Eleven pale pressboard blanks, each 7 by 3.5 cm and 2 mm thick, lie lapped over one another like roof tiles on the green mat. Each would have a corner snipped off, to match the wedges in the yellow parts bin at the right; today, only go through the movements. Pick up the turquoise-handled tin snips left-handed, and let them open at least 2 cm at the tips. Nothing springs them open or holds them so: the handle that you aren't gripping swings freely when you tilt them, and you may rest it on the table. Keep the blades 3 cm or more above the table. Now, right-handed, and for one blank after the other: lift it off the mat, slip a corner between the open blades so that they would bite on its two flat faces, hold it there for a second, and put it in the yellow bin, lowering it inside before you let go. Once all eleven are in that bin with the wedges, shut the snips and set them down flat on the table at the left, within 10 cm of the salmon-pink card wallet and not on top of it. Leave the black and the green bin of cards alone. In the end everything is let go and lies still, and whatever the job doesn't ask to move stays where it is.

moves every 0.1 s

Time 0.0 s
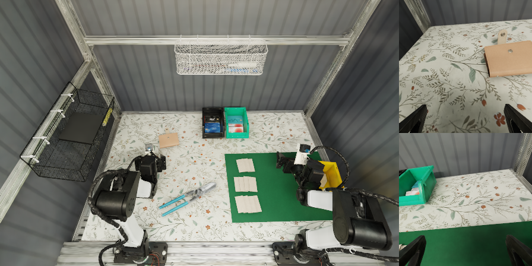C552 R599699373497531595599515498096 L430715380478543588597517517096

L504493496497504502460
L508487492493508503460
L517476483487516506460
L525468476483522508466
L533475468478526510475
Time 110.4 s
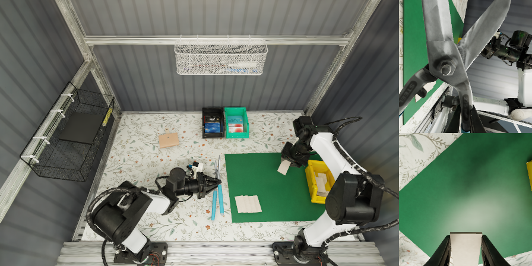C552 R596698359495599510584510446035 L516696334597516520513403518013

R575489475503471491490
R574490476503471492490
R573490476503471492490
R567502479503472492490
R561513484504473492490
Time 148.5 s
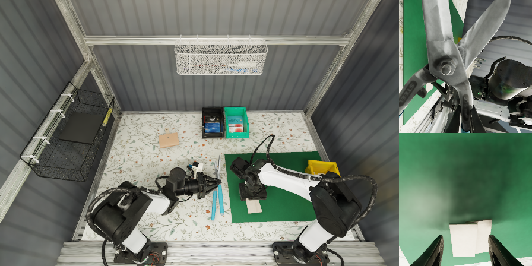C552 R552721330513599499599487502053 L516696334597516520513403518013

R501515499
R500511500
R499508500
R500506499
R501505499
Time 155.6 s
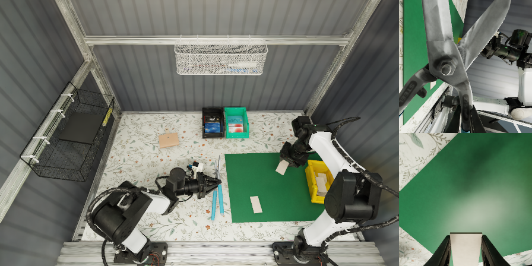C552 R594698359492599508582511444035 L516696334597516520513403518013

R576491475502470490490
R575491476502470490490
R575490477502470491490
R572498479503470491490
R569506483503470491490
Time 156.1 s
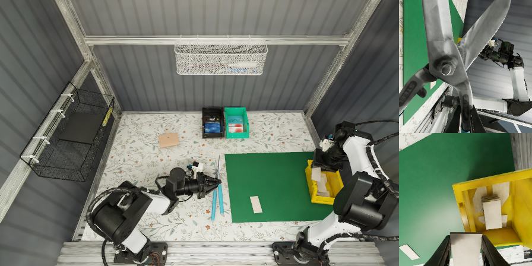C552 R625697352499600509594504467035 L516696334597516520513403518013

R547526489502476493490
R527542496501481495490
R509545499501487497490
R503540501502491498490
R505527504503495497490
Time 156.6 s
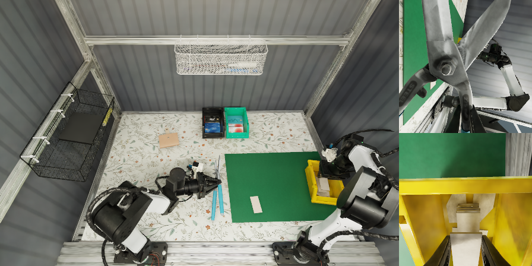C552 R634710349501600508599501483035 L516696334597516520513403518013

R505519505504497497490
R505512503503498498490
R503508500
R502506498
R500506497
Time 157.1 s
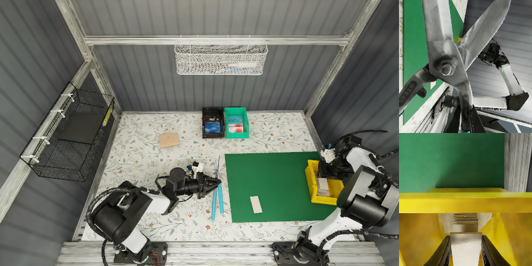C552 R635713351503599511599499484035 L516696334597516520513403518013

R500506496
R499506495
R499504496
R500502498
hold
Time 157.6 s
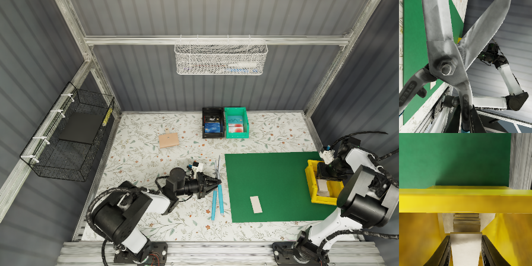C552 R634714350502599510599499486035 L516696334597516520513403518013

hold
hold
hold
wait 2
R499499500500500500514
R499499500500500500506
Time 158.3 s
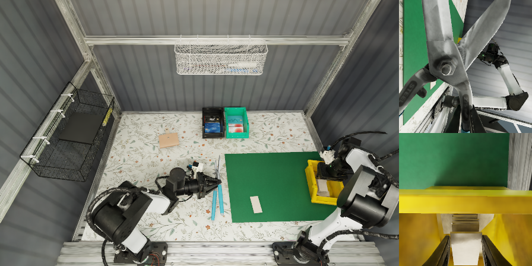C552 R635714350502599511599499486040 L516696334597516520513403518013

hold
hold
hold
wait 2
R500487500
R500474499499499500500
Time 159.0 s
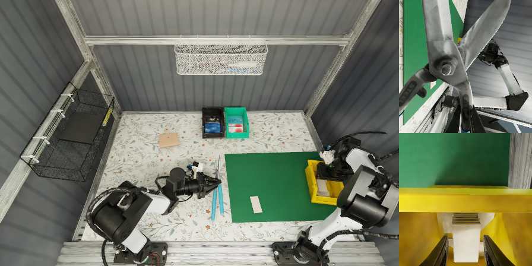C552 R634714350502600510599500486041 L516696334597516520513403518013

R491454498498497500513
R482437498499496499513
R458449489498494499508
R436469480496493500500
R424492472494495501500
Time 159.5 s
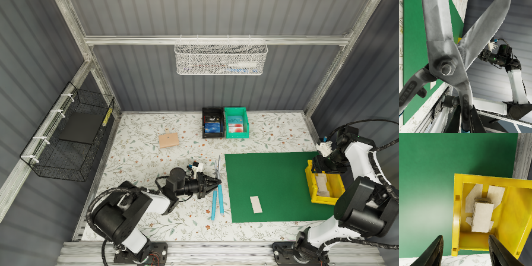C552 R621698349502599510600499495053 L516696334597516520513403518013

R423507470492497501500
R429515473494499500500
R433517478496501499500
R435520481498502498500
R436522486500503498500
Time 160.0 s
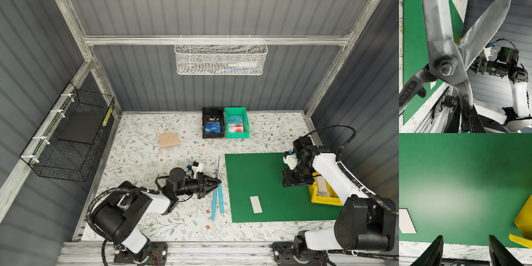C552 R589706337500600499600500507053 L516696334597516520513403518013

R436523488501503498500
R436524490501504499500
R443521493502505499500
R450521495501505499500
R462518497501506499500
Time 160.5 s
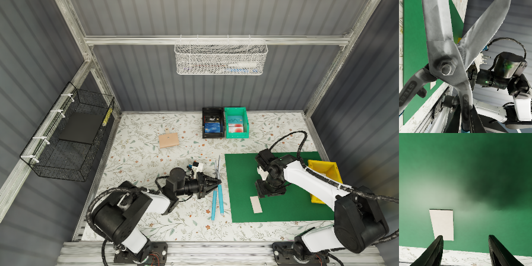C552 R564715331502600497599499513053 L516696334597516520513403518013

R469514498501505499500
R478510500502505500500
R483508500501504499500
R490505502501504499500
R495504502501503499500
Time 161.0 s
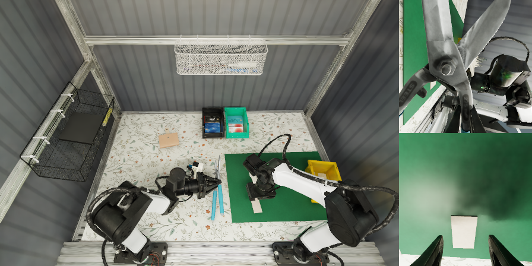C552 R557718329502600497599499511053 L516696334597516520513403518013

R497502503
R498501503
R498501502
R499501502
hold
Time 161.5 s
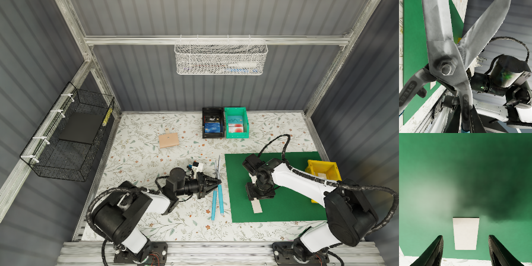C552 R556719330501600497600499509053 L516696334597516520513403518013

hold
hold
hold
hold
hold
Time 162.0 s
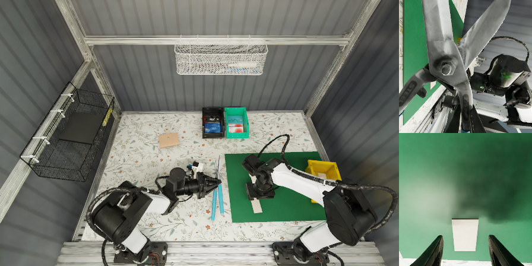C552 R557719330502600498600498509053 L516696334597516520513403518013

R499504500
R499508500501500501500
R500510500
R501512499
R501511500501500501500
R500512500
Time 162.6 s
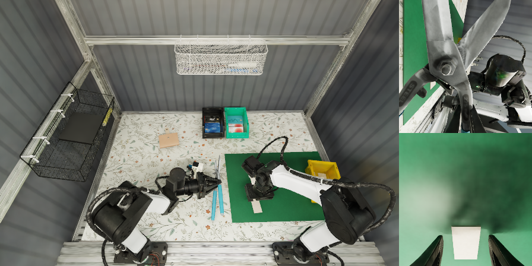C552 R556722330502600499600498509053 L516696334597516520513403518013

R501511500
R501508500
R501505500
R501503499
R502503499
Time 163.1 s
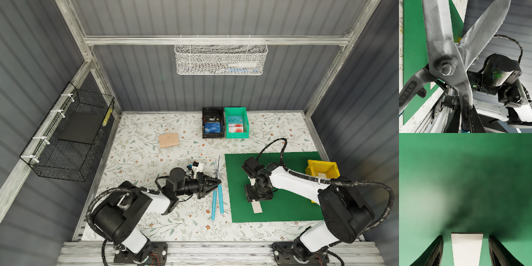C552 R556724330501600500600499509053 L516696334597516520513403518013

R502502498
R502502498
R501501498
R501501498
R501501498
R501501498
R501501498
R501501498
R501501498
R501501498
R501501498
R501501498500500500473
R501502498500500500473
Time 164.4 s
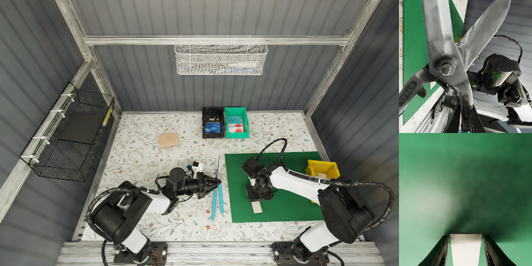C552 R556724330501600501600499509039 L516696334597516520513403518013

R500501498500500500484
R500501498499500500492
R500501498499500500492
R501501498499501500492
R500489498499505501490
R500477498499508502490
R497459506499518504490
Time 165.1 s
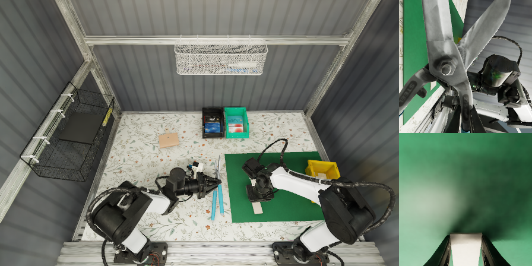C552 R557723329502600499600498505035 L516696334597516520513403518013

R492443516501526507490
R484445533503532509490
R482458537501534509490
R482474538498535508490
R482484540497536508490
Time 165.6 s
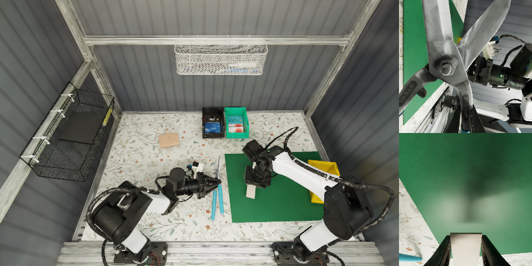C552 R552710342494600503595507469035 L516696334597516520513403518013

R480485543498536509490
R479482546499537509490
R478480548500537510490
R478481548500537509490
R480483543500534509490
